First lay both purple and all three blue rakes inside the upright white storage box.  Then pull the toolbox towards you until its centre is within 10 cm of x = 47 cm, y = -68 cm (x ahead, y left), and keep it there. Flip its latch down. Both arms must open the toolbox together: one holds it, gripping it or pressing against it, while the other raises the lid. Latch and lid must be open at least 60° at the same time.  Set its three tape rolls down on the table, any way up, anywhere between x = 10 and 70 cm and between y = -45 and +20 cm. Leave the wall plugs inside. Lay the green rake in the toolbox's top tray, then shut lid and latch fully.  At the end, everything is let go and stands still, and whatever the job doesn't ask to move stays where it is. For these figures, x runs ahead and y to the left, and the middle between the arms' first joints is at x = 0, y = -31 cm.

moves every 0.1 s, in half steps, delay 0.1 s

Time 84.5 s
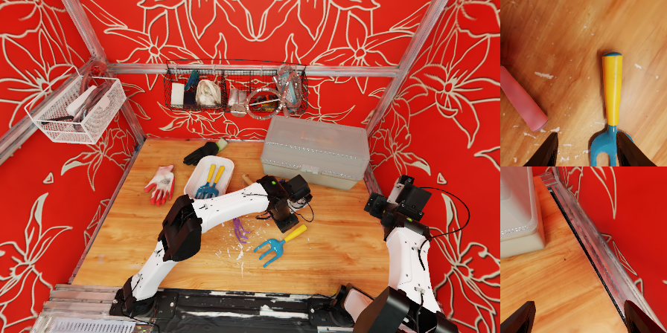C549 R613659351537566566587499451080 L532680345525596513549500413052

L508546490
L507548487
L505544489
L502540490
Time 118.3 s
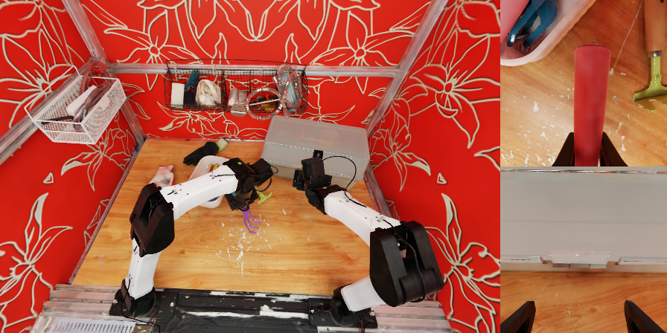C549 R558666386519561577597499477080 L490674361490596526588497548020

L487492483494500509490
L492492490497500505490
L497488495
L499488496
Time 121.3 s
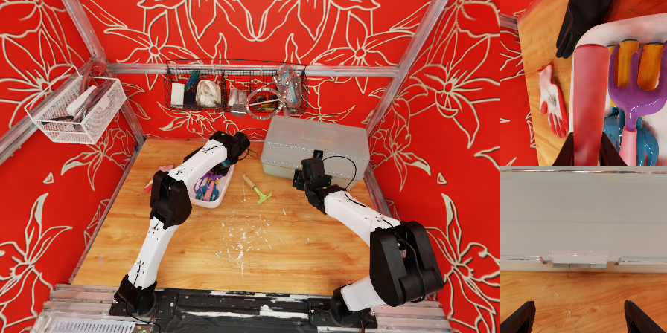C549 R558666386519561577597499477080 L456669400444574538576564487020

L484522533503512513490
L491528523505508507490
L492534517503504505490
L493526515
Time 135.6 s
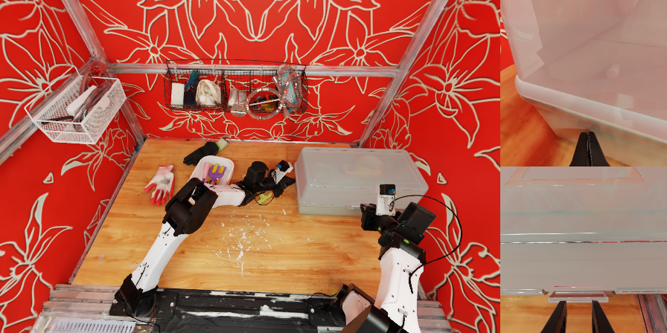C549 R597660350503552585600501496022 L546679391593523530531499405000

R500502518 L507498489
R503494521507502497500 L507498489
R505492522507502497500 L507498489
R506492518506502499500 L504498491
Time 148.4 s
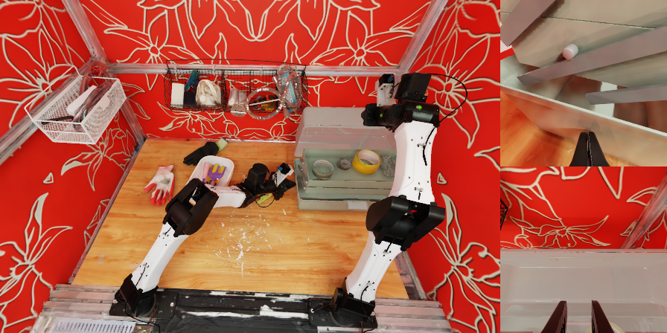C549 R599611410502558582600500498021 L546681388593525528530497405000

R505502497 L507482504505498497500
R504500499 L507482504505498497500
L507482504505498497500
L507482504505498497500
L507482504505498497500
L505482503505498497500
L505482503505498497500
L507482504505498497500
R512496474498516502508 L499482512505496497500
R522494448493530505508 L494480519505496497500
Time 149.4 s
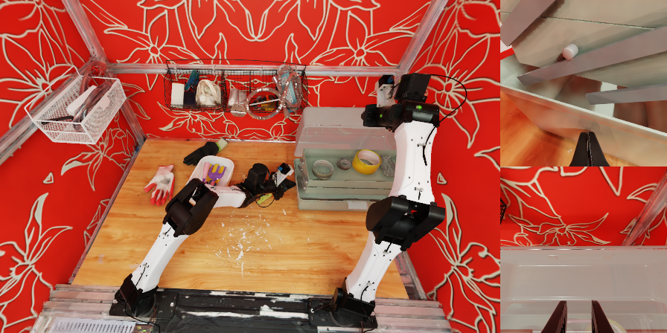C549 R599612410503559581600500497023 L546681388593525528530497405000

R529492425490542506505 L488478528505494497500
R532474411492548506500 L480476534505492497500
R533478409492550506500 L466466542505490497500
R537496416490552508500 L452454549505486497500
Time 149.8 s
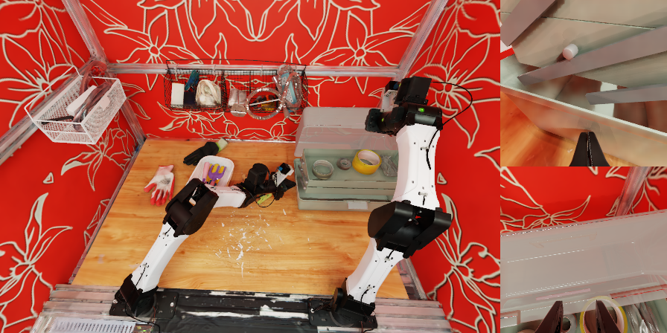C549 R603614402514564575598503479029 L546681388593525528530497405000

R539530427486554509500 L437444553505484497500
R541550437484554509500 L423434561505480497500
R537560445484556509500 L401432566504474501500
R536556449488556508500 L383442572501466504500
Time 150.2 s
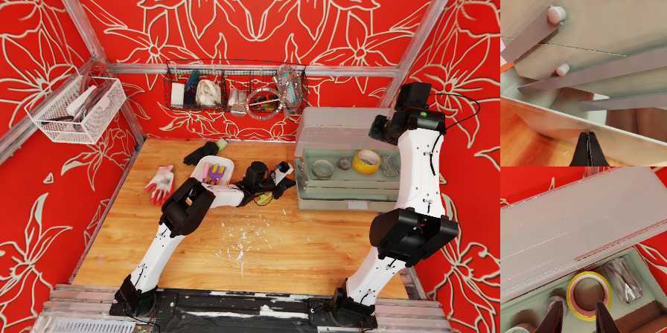C549 R608619393529571564589504455029 L545675386594523525526497404000

R529552455490556506500 L368464569493460511500
R519550459491554504500 L355488570488454518500
R509524469498540502500 L372516578485456519500
R506534473494540501500 L371528573483452523500
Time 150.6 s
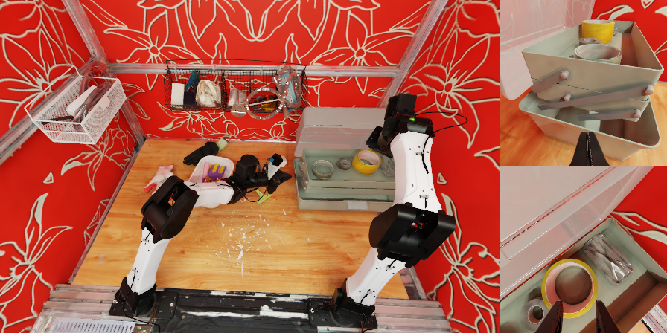C549 R612630388540577549575503433029 L537661383594519527528499404000

R506550475491544502500 L365534570480450526500
R503544478491534502500 L374546568480452526500
R502564480487538505500 L365532570482450525500
R503574478483544504500 L358530568482448527500
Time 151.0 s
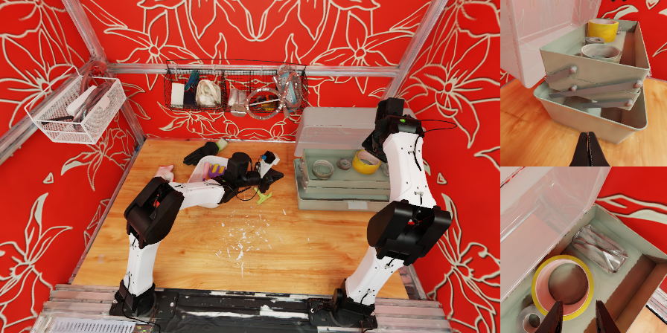C549 R612635386547579540562503421029 L530657382592523531533497406000

R502560480485536503500 L368542567480452526500
R500538482487522501500 L363538563482450527500
R504510482494512499500 L354542557480448526500
R506496483497508495500 L366554556480452526540
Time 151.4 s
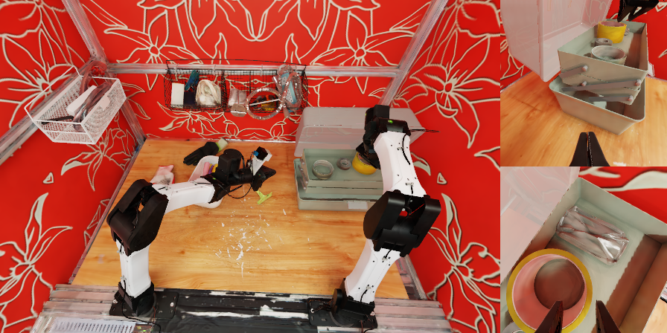C549 R612644386549583528550500414029 L523653382590526536538496408000

R505494487497506495500 L359550554480450526540
R505494487497504495500 L353548551479448528540
R503496488 L364558549479452528521
R499494494 L358552546479450528513
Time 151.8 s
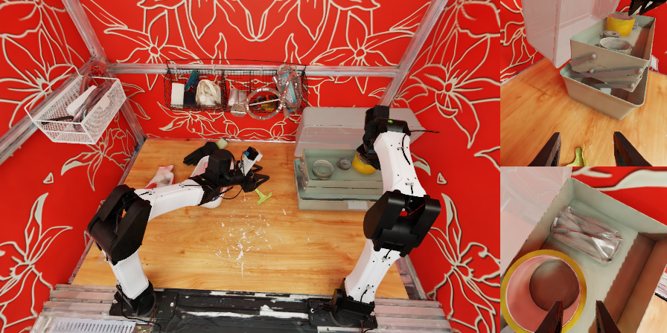C549 R612644385550582526548499412029 L514653380586532541544494411047

R499496496 L352554540479450528500
R497496497 L364562541479452528500
R498496498 L356560537479452528500
R498496498 L351562534479450528500
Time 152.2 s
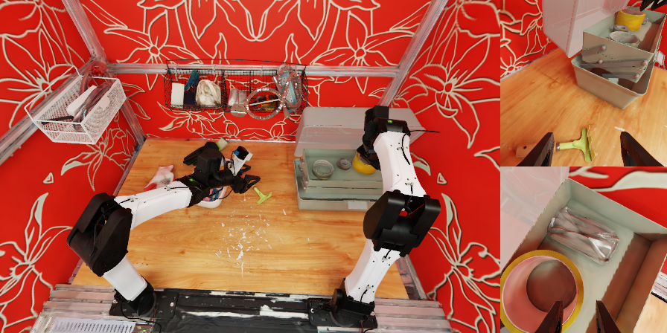C549 R613644384551582525547498412029 L504651378581537546552493415059

R498496498 L363568535479454528500
R498496498 L356562531479452528500
R498496498 L353560526479452530500
L363566527479454528500
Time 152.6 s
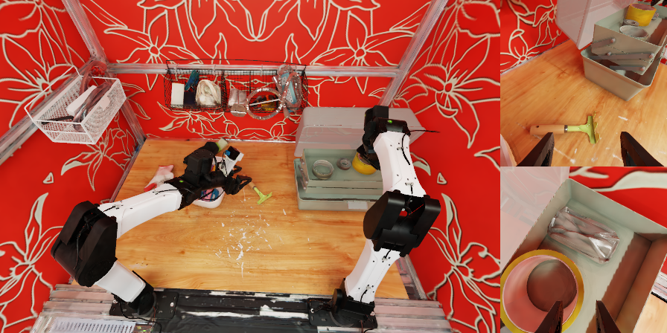C549 R613644384551582525547498412029 L495651377576541550557492418059

L357562523479452530500
L350566518478452532500
L363570518479456530500
L355566515479454530500
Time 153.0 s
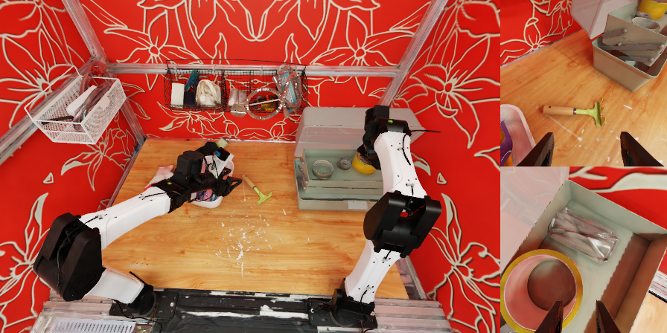C549 R613643384551582526547498412029 L486650375571546554563492423059

L350568509476454532500
L362570512477456530500
L357566507477456530500
L352568502476454532500
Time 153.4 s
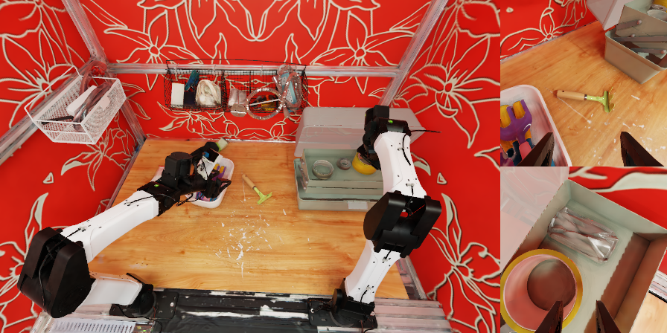C549 R613643384551582526547498412029 L477650373566550557569492428059

L364570504477458530500
L357566499476456532500
L352568493475456531500
L364570496475458529500
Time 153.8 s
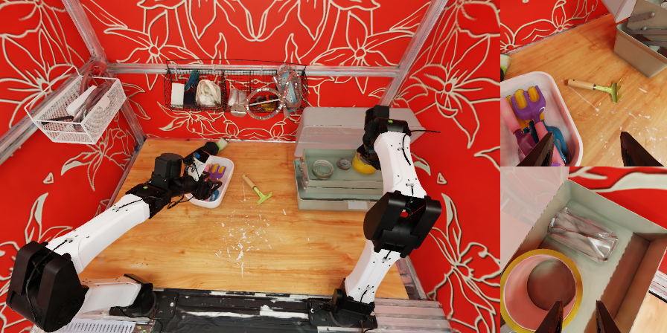C549 R613643384551582526547498412029 L469650371561553559573493432059

L387566501477462528500
L388568497477464528500
L377568493475460529500
L367564491475458529500
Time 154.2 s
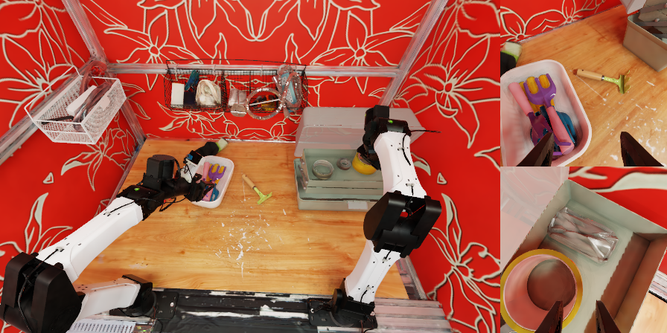C549 R613643384551582526547498412029 L461651369555557561577493436059

L380560494477462528500
L387562493478464526500
L391564492476464525500
L391562492478464526500
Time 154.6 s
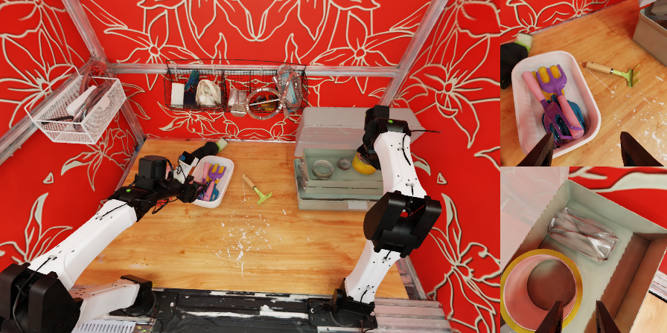C549 R613643384551582526547498412029 L455651368550560562580495440059

L394560490478466524500
L395560491478466524500
L398562489478466524500
L402562488476468523500
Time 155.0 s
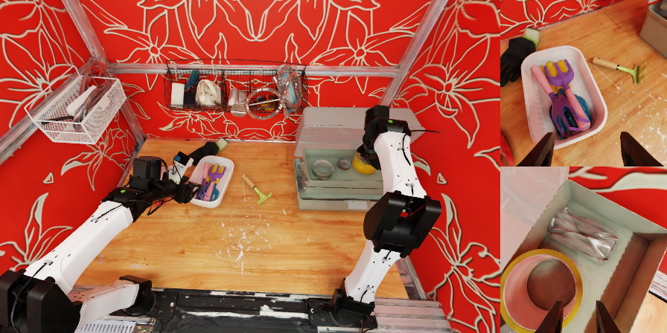C549 R613643384551582526547498412029 L451651368547561563582496443059

L402560488476468523500
L408560492479468522500
L413556493479468520500
L417554494481470520500
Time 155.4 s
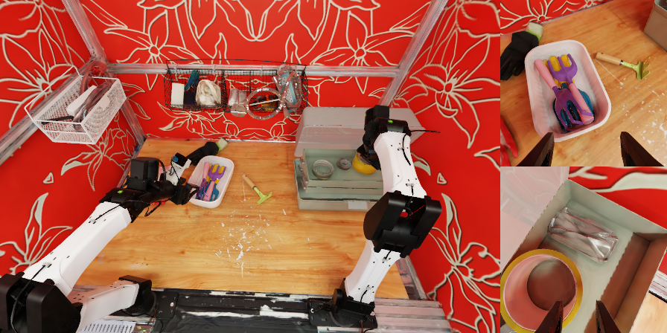C549 R613643384551582526547498412029 L449652367546563563583496444059

L417554494481470520500
L417556496481470520500
L417554496481470520500
L428550494482472518500
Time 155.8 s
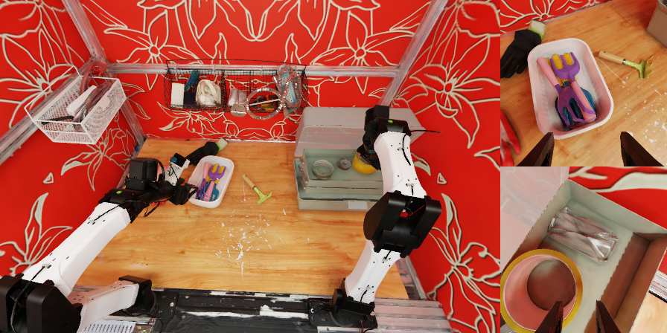C549 R613643384551582526547498412029 L446654367543565563584496446059

L448538494486480515500
L466524496491486512500
L478514499494492507500
L487506503497496503500
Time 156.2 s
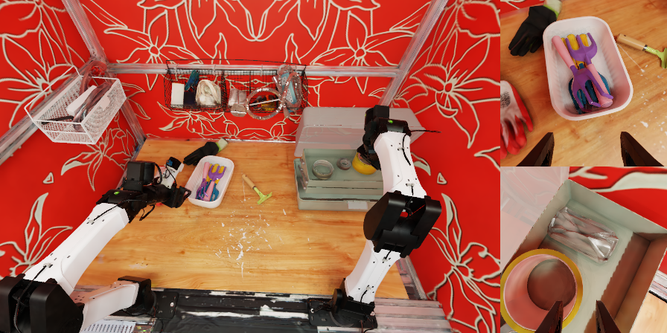C549 R613643384551582526547498412029 L440658366533571562589499454059

L495502503
L501500504
L503498503
L505496503
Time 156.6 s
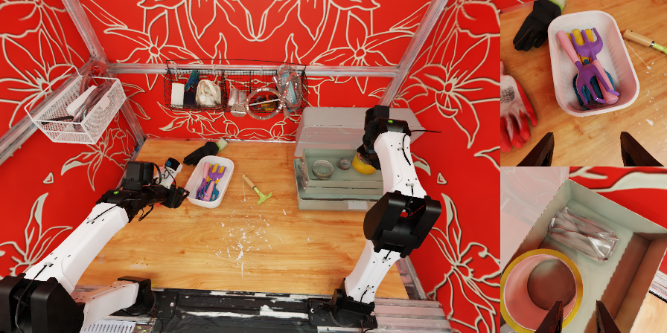C549 R612643384551582526547498412029 L438659366531572562590499456059

L503496503
L503494503
L503494503
L503494503
L503494503
L503494503
R507516506 L503494503
R513528507 L503494503
R514532509 L503494503
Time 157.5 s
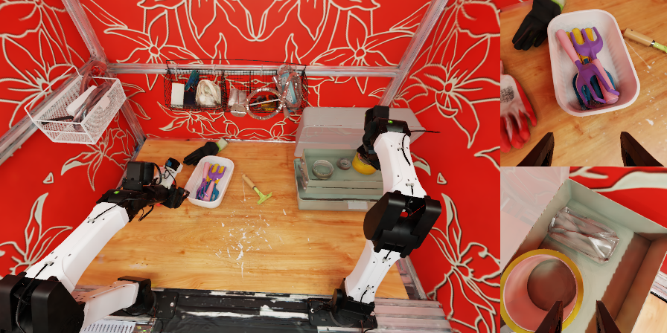C549 R613645384551582526547498412029 L438660366531573561590499456060

R518526510 L503494503
R518518512 L503494503
R521518509 L502496502
R517512506 L502496502
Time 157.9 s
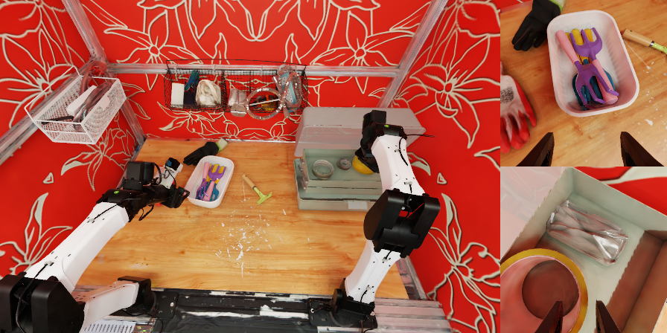C549 R613649385551582526548498412029 L438659366531572561589499455060

R515512505
R515516505
R518520504
R518522504
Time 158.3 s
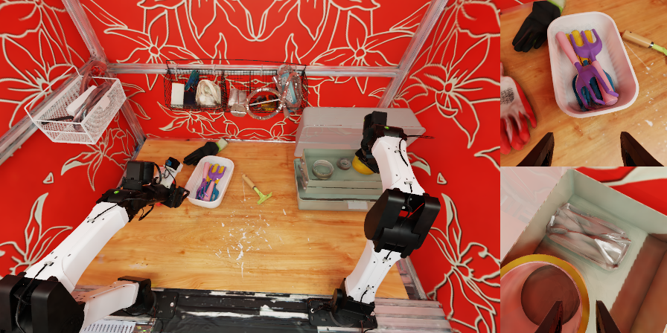C549 R614650386551582527548499412029 L438659366532572562589499455060

R516518504
R512514503
R510514500
R510514500
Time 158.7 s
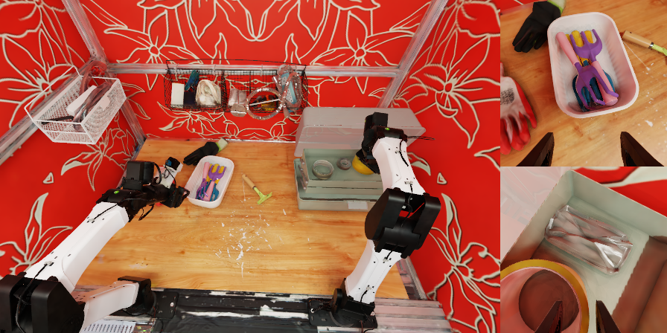C549 R615651386551581528548500412029 L438659366532572562589499455060

R508514500
R508514500
R508514500
R506512499
R502510498
R500508498
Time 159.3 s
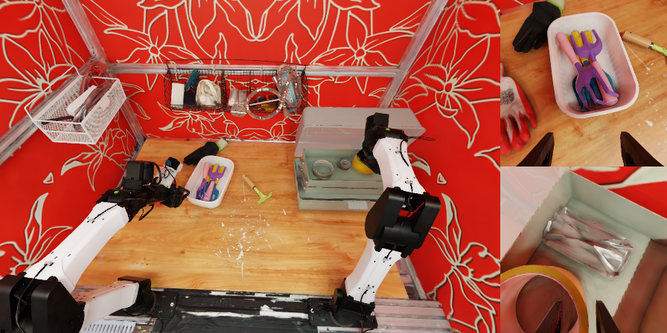C549 R616652387551581527548499412029 L438659366532572562589499455060

R498506498
R498506498
R499504496
R499504496
R497504495
R499504496
R499504496
R499504496
R499504496
R499504496
hold
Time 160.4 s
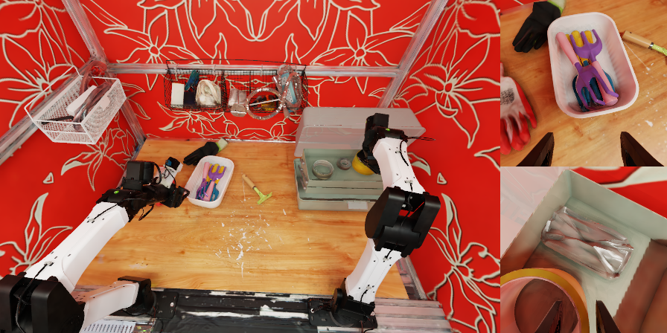C549 R617652387551582527548499412029 L438659366532572562589499455060

hold
hold
hold
hold
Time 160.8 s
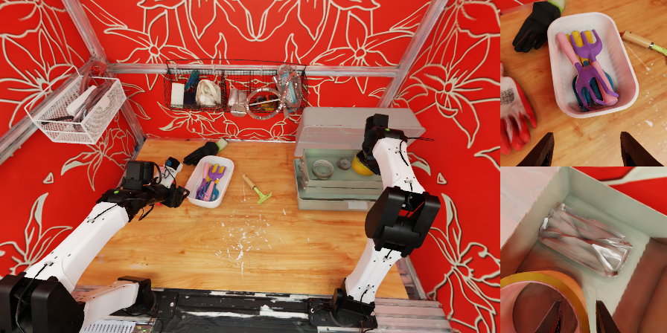C549 R616653386551582526548498412029 L438659366532572562589499455060

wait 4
R500498502502500500471
R500498502502500500471
R500498502500500500485
R500498502500500500485
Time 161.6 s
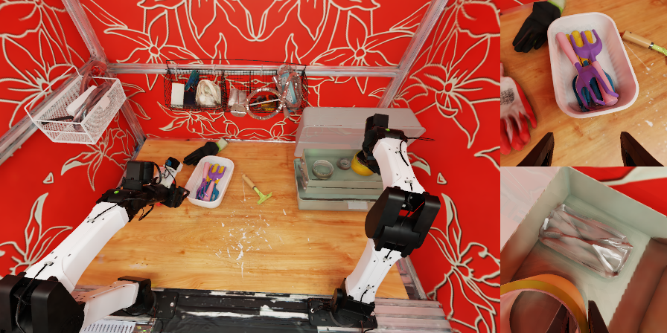C549 R616652386551582526548498412016 L438659366532572562589499455060

R500498502500500500485
R499480496
R499462487
R498446471
R501428459
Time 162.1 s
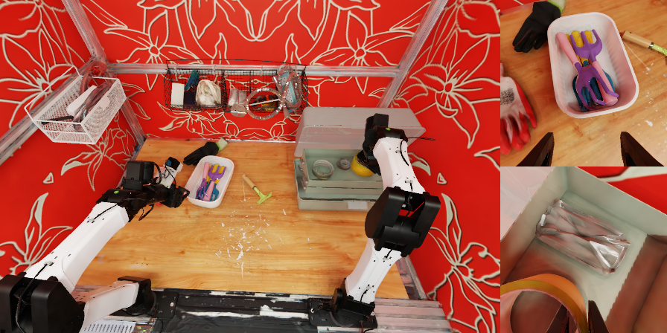C549 R616652384550583524548496412016 L438659366532572562589499455060

R502410453509500496490
R504390448513500495490
R503372449518500494490
R502366453520500494490
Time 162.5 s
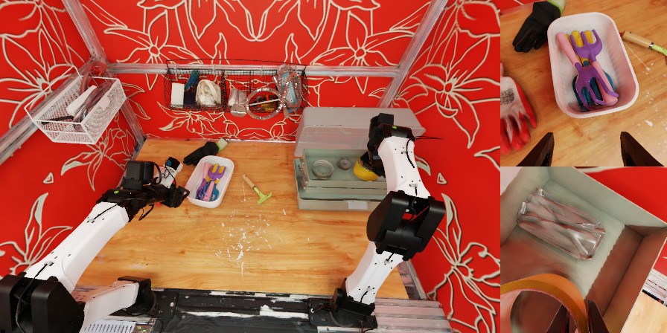C549 R616648377548585519548492413015 L438659366532572562589499455060

R501392467518500494490
R500424480515500495490
R499448487512500494490
R501454496513500495490
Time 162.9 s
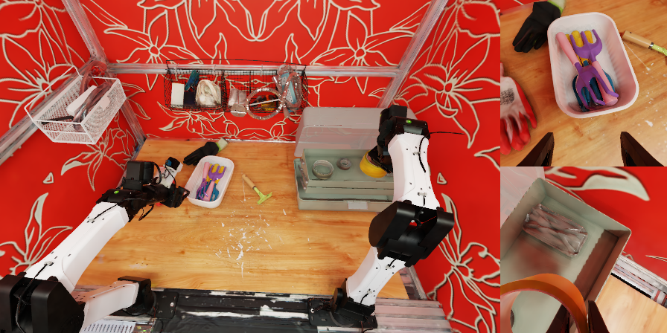C549 R616639373549585521548494412015 L438659366532572562589499455060

R502452498516500493490
R504450501518500494490
R503452503516500493490
R503458503516500493490
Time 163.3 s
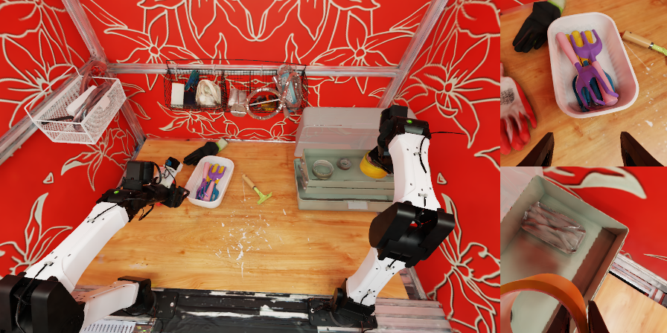C549 R615637372549585522548494413015 L438659366532572562589499455060

R503474505511500496490
R503492503
R503506505
R503508505
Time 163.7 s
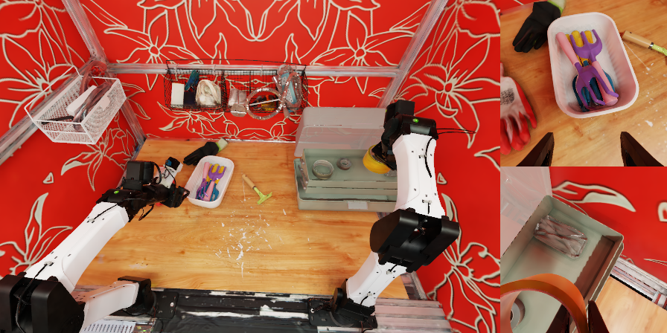C549 R616632372550582527548499412015 L438659366532572562589499455060

R503508505
R502510502
R502508502
R502508502
R502508502
R502508502
R500508502
R500504500
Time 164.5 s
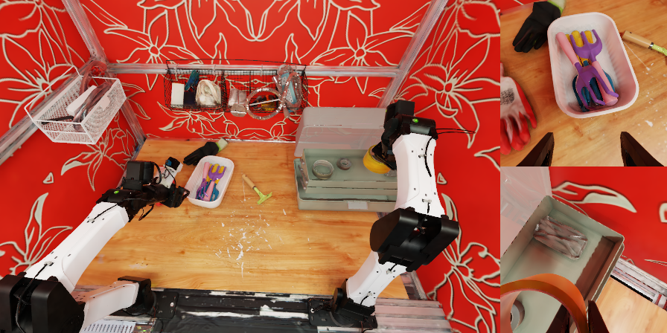C549 R616632373551582527548499412015 L438659366532572562589499455060

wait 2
R487492475
R474484451
R463474428
R458460413
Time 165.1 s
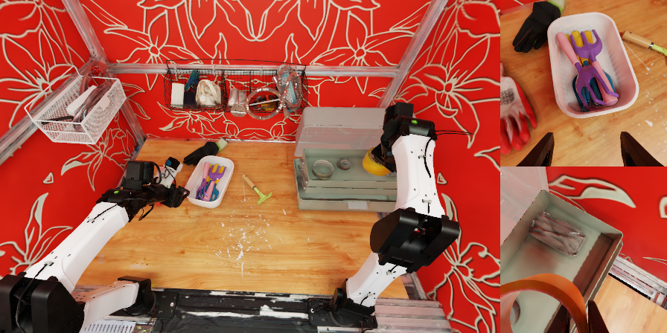C549 R616634372550583526548498412015 L438659366532572562589499455060

R451458409
R449470409
R446492412496504501490
R443508415493506503490
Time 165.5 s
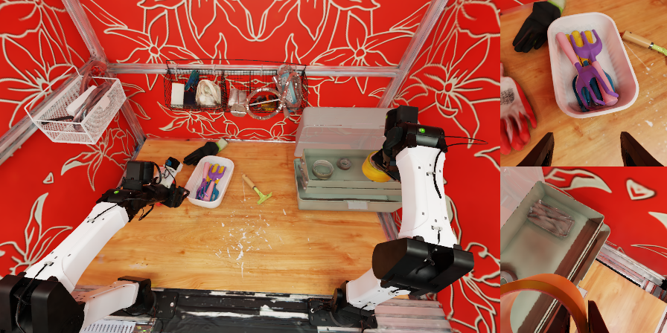C549 R608627359550582529550500413015 L438659366532572562589499455060

R441522423493506505490
R441532425493506505490
R442538432495506505490
R442544438495508503490
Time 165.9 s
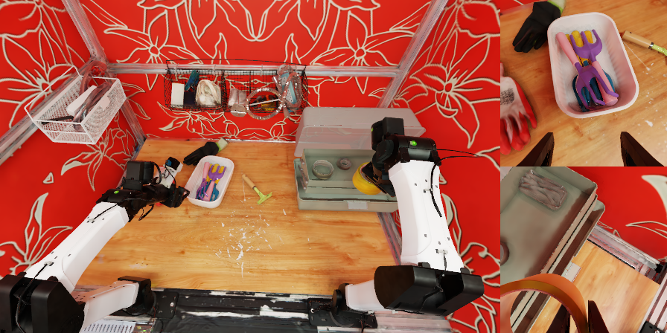C549 R598630349547584527550499414015 L438659366532572562589499455060

R445548445497508503490
R446552449497508503490
R447552451497510505490
R449552454499510506490
